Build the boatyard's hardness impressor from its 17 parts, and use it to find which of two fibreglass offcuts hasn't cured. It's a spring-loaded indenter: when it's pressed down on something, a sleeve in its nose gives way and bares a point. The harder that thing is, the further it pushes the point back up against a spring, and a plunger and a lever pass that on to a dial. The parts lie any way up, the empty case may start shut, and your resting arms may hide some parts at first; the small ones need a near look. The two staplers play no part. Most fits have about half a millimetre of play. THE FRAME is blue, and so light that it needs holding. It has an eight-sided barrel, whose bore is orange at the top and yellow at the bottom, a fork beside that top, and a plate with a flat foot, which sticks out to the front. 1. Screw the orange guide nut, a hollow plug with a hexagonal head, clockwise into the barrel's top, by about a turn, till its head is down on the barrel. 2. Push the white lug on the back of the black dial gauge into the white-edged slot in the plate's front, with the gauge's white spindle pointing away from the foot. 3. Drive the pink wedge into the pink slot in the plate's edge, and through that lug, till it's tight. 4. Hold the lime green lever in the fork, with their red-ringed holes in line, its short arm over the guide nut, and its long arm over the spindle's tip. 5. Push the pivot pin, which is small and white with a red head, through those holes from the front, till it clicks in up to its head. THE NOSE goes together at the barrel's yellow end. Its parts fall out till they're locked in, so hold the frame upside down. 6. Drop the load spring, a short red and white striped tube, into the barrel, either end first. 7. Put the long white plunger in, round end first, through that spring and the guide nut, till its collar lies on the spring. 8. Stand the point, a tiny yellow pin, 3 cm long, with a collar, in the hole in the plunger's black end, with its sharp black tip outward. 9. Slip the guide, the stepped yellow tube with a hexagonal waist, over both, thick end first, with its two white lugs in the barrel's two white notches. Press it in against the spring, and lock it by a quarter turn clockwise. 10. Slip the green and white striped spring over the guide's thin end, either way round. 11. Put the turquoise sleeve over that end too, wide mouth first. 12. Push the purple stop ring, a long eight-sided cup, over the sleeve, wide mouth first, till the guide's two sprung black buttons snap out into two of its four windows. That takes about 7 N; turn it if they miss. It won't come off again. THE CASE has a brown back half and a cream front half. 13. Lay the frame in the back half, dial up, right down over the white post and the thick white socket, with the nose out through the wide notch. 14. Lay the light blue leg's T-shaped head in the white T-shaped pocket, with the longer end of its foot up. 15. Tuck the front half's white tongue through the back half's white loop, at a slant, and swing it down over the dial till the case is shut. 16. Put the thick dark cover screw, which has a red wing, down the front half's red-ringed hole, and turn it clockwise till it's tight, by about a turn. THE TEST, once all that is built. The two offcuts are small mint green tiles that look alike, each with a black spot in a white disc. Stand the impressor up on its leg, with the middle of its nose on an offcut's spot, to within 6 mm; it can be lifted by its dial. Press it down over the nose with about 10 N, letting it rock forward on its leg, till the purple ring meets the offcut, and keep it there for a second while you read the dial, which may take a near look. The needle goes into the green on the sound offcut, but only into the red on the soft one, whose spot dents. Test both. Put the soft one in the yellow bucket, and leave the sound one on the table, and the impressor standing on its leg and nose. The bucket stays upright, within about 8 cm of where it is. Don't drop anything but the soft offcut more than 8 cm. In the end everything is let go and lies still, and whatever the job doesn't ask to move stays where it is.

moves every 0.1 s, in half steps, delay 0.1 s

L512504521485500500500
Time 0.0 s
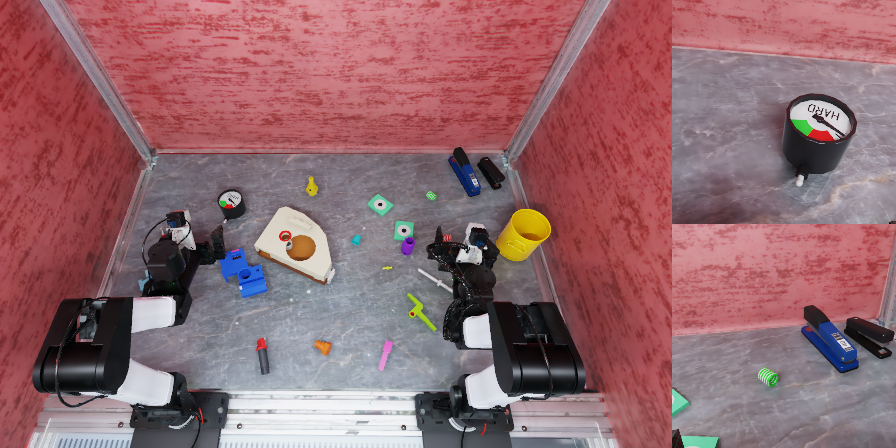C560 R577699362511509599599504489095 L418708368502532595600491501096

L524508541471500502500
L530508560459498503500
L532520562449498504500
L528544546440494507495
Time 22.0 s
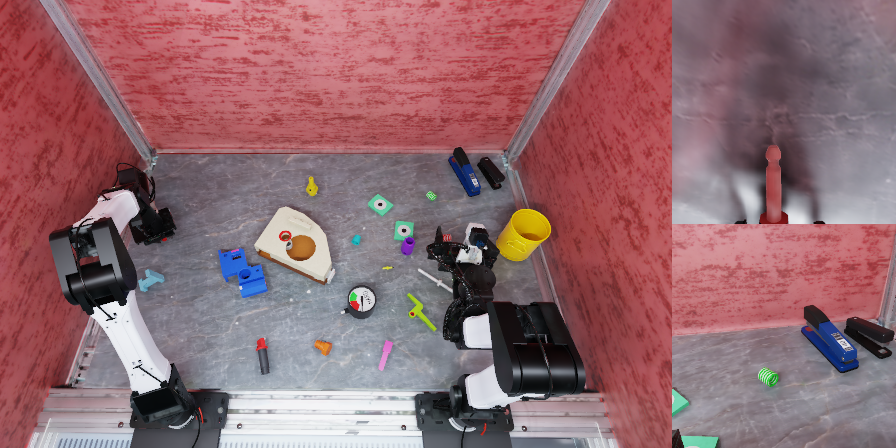C560 R577699362511509599599504489095 L383734374492598516588499547031

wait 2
L498500499500500500470
L498500499500500500470
L498500499500500500489
L500500500500500500490
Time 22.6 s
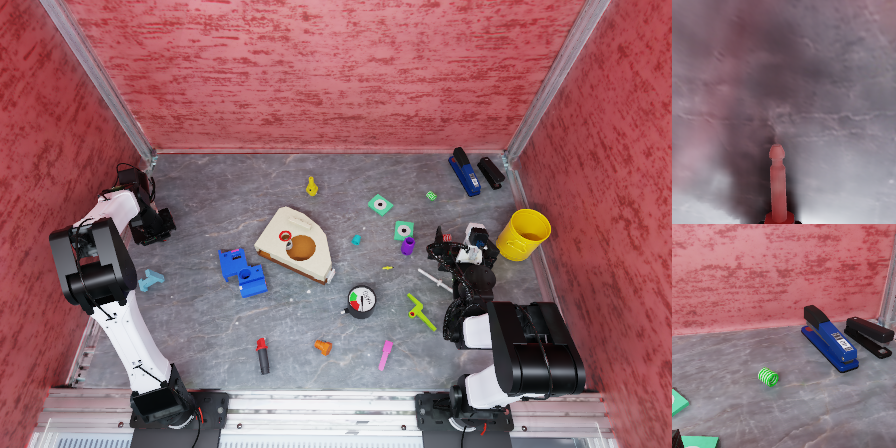C560 R577699362511509599599504489095 L383734374492598516588500547011

L500500500500500500490
L500500500500500500490
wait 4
L499486498
L499470498
L519438493
L536406488
L564382477501502498490
L585364476506504498490
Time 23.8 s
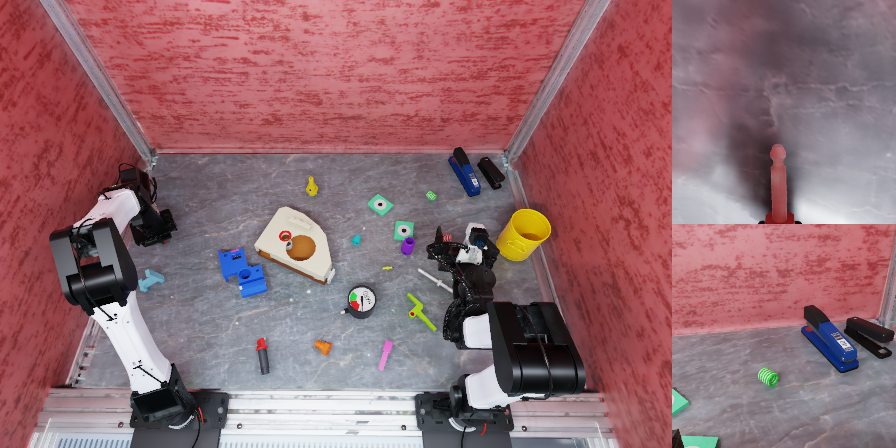C560 R577699362511509599599504489095 L386732372493599511588501547011

L590380472508502498490
L588410466
L580440460499498496490
L578462453
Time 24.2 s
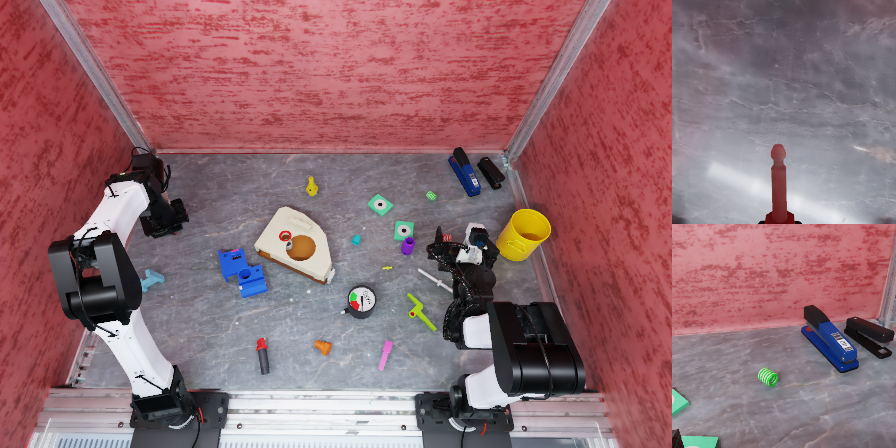C560 R577699362511509599599504489095 L401717369494599515590499543011

L579468455
L579466455501498498490
L577464457
L576466460504498499491
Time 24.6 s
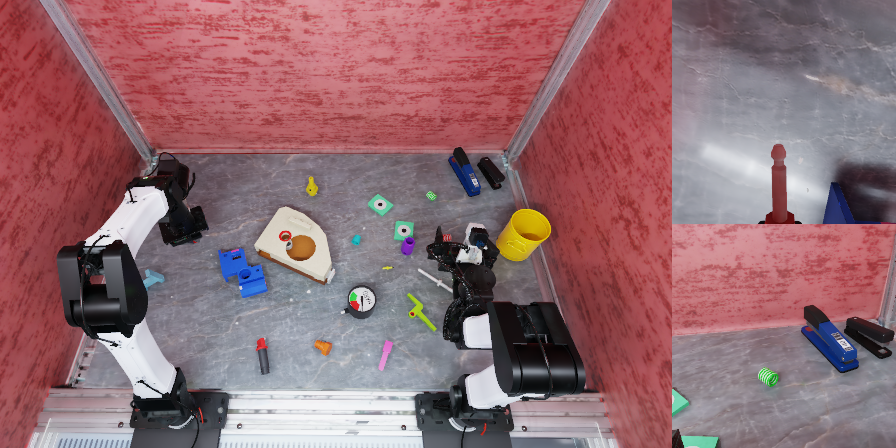C560 R577699362511509599599504489095 L414716362496599511591499542011

L573472458
L576474460
L575476458504496499491
L572474461506496498491
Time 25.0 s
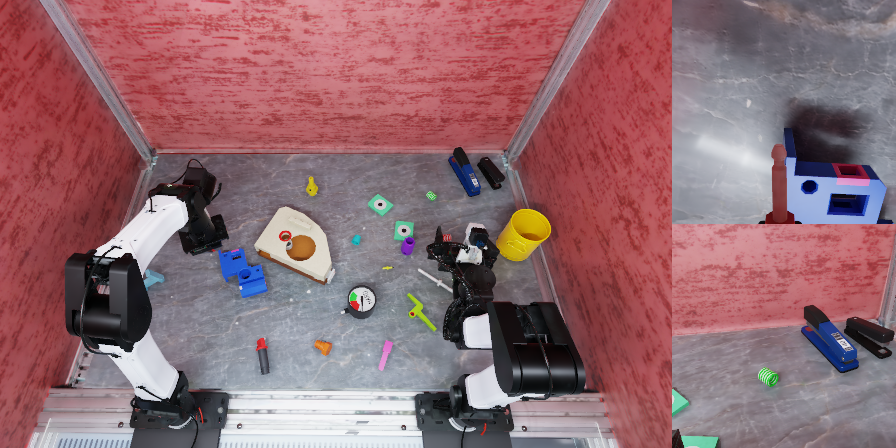C560 R577699362511509599599504489095 L428716356497599510592499540011

L573474463506496498491
L573474463504494499491
L573476463504494499491
L571478459504494499491
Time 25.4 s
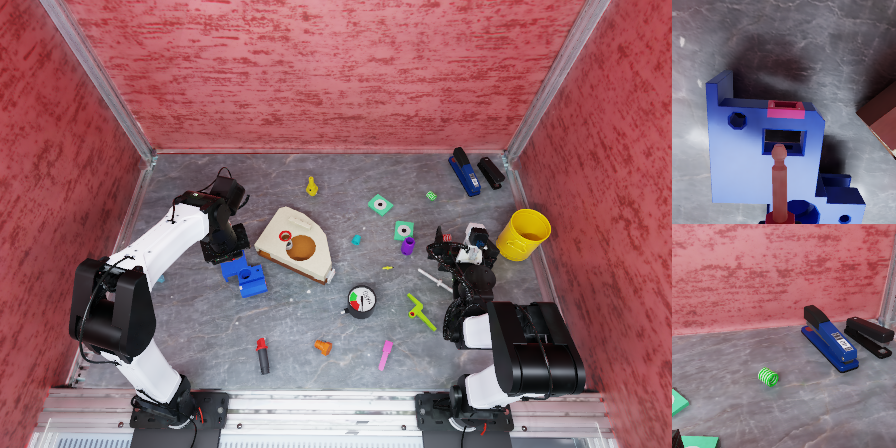C560 R577699362511509599599504489095 L441715350498600510593499538011

L570480455504494499491
L568480455504494499491
L566488456504494499491
L565496457504494499491
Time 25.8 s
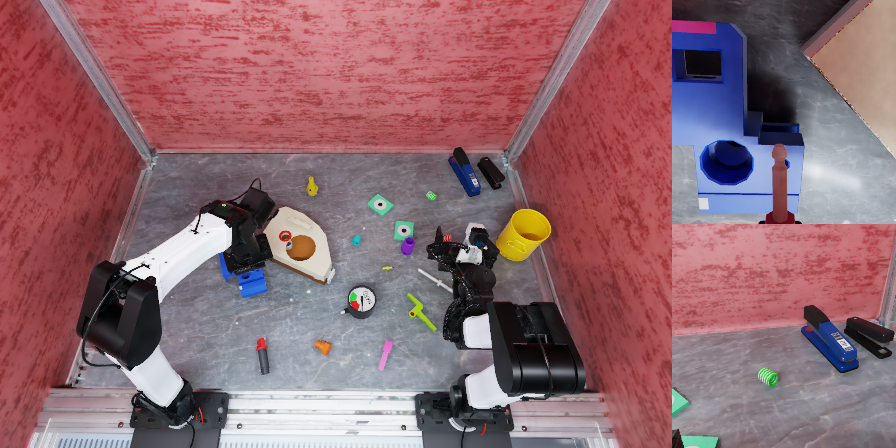C560 R577699362511509599599504489095 L455716344498600509593499536011

L563502457504494499491
L562514463504494499491
L558526471504494499491
L552536477504494499491
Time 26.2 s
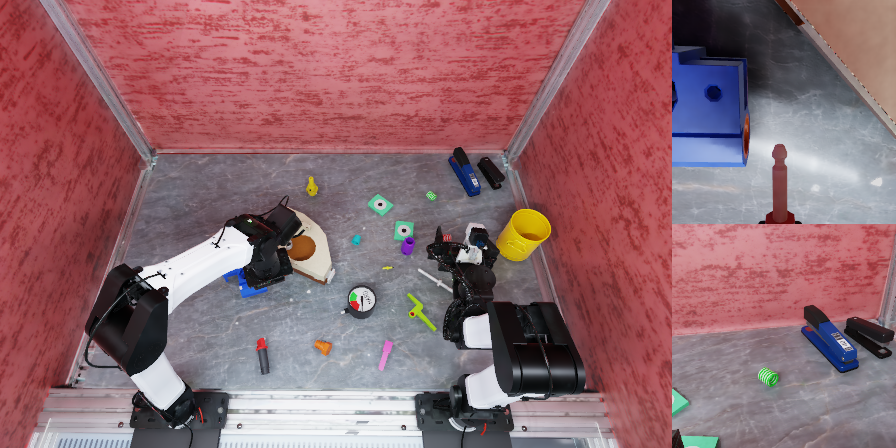C560 R577699362511509599599504489095 L466719336498600509594499535011

L535530486502494501491
L524528491504494501491
L518524497504494499490
L512526497
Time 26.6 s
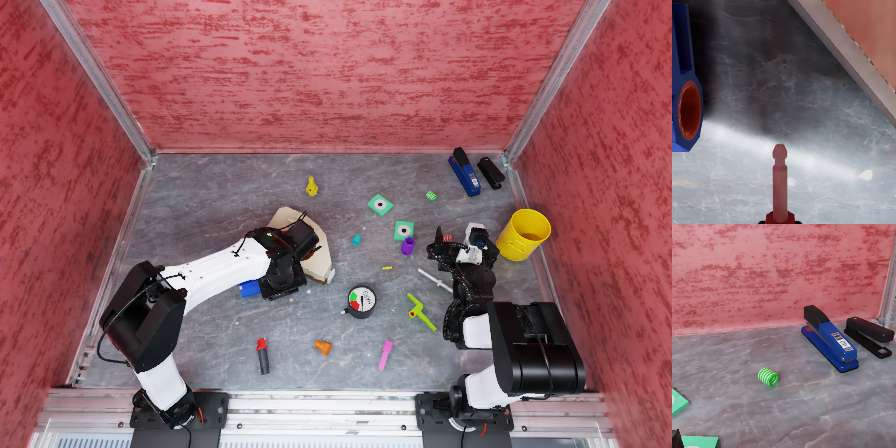C560 R577699362511509599599504489095 L472725333498600509593499536011

L512526497
L510520499
L510514499
L510512499
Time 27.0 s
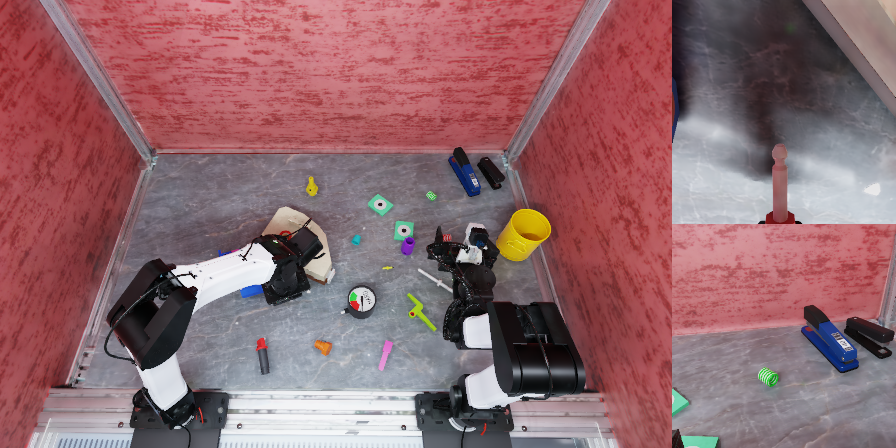C560 R577699362511509599599504489095 L474729332498600509593499537011

L508512498
L507512496
L505510496
L501504498
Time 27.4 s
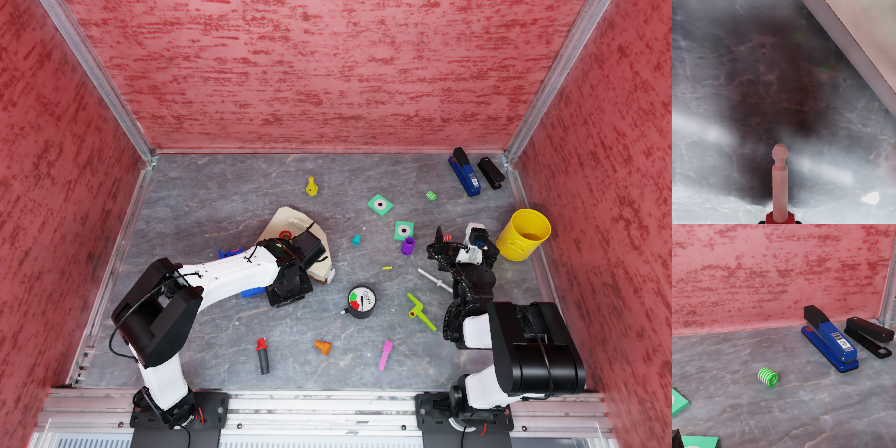C560 R577699362511509599599504489095 L475732331498600509593498537011

hold
hold
hold
L498496499
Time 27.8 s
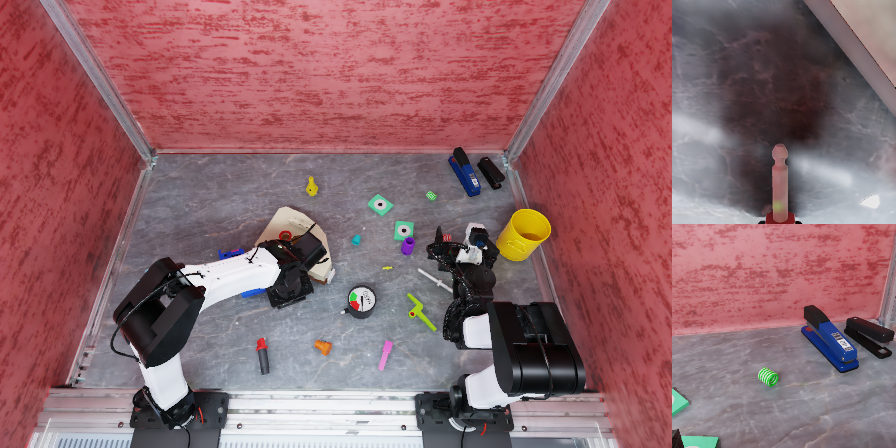C560 R577699362511509599599504489095 L475733331499600509593498538011

L498496499
L498496499
hold
hold
hold
